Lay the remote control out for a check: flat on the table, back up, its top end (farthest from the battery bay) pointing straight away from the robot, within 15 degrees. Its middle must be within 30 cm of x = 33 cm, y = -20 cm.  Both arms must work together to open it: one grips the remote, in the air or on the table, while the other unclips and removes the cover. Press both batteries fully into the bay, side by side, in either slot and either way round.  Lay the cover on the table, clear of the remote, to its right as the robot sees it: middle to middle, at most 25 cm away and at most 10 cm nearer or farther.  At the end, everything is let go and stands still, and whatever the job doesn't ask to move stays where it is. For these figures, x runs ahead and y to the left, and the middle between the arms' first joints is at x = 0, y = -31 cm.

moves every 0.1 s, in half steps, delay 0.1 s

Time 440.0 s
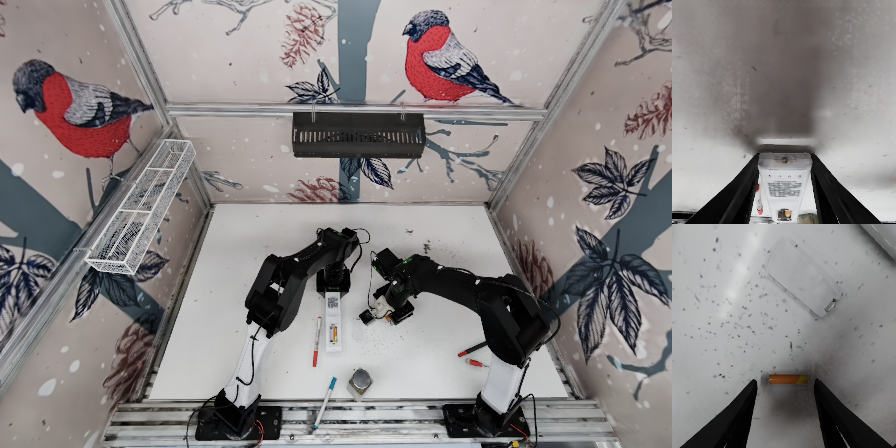C549 R541720346489599497445497583056 L499723361500599488600500503049

R510504490495500496500 L517514515508504494490
R502500496 L517514515508504494490
L517514515508504494490
L517514515508504494490
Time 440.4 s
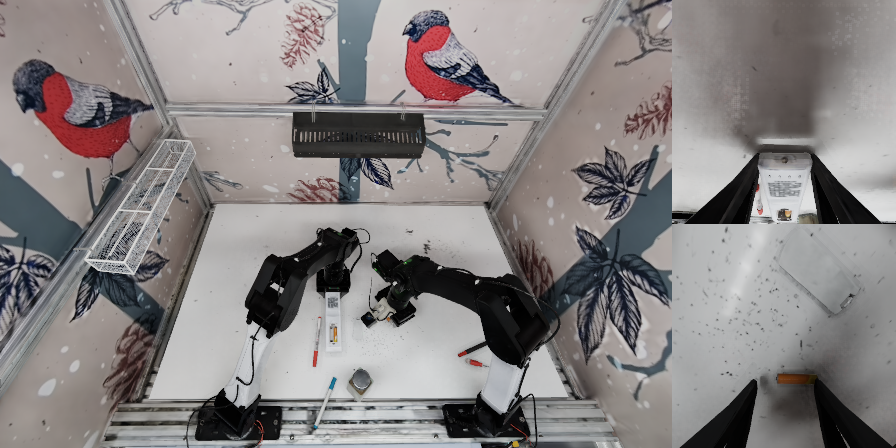C549 R543721344492600495445499583056 L499723361500599488600500503049

L517514515508504494490
L517514515508504494490
L517514515508504494490
L517514515508504494490
L517514515508504494490
L517514515508504494490
L517514515508504494490
L517514515508504494490
R499480498 L517514515508504494490
R498460501 L517514515508504494490
R498446501500518500500 L517514515508504494490
R494438509504538499500 L517514515508504494490
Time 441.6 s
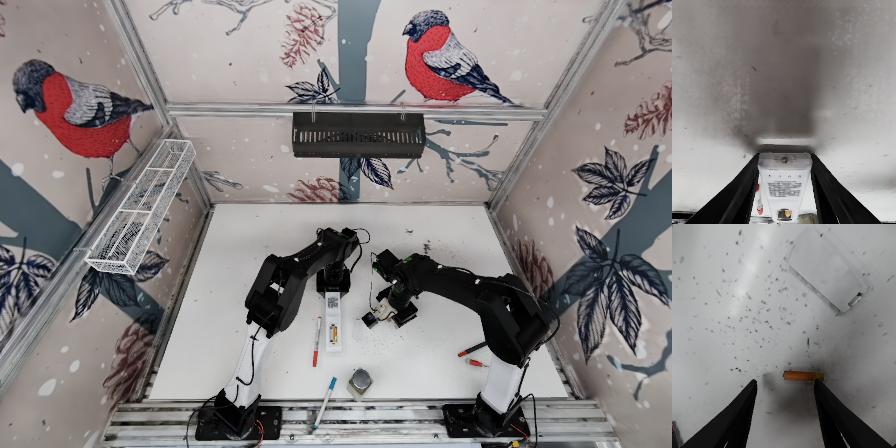C549 R544719343494599492445503584056 L499723361500599488600500503049

R494450509505562497500 L517514515508504494490
R495460511507578495500 L517514515508504494490
R496468512508590494500 L517514515508504494490
R496472515511596495500 L517514515508504494490
